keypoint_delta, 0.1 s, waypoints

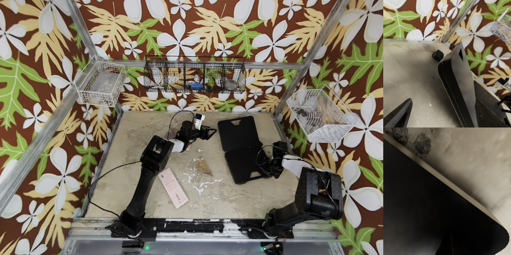R 420 862 382, 2 98 21, 75 13 -65, 0. L 128 785 616, 90 13 42, 41 -58 -71, 81. Camera 882, 1 78 63, 100 -1 0

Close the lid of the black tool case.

R498515502480496510487500505 L539510510501497498497502504
